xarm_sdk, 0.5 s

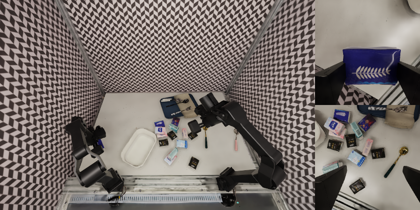R 247 -162 262, 32 15 -93, 41 -91 0, 86. L 195 433 115, 4 -8 -100, -83 -56 1, 64. Camera -110 67 878, 63 0 -78, -1 -100 -1
right.set_servo_cartesian([247.0, -161.7, 261.5, -179.7, -20.8, 24.2])
right.set_gripper_position(850)
left.set_servo_cartesian([194.6, 433.3, 115.2, 179.7, -5.0, -55.9])
left.set_gripper_position(631)

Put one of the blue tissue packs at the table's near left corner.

right.set_servo_cartesian([246.8, -161.6, 261.3, -179.7, -20.7, 24.2])
left.set_servo_cartesian([194.4, 433.3, 101.6, 179.5, -4.9, -55.8])
left.set_gripper_position(615)
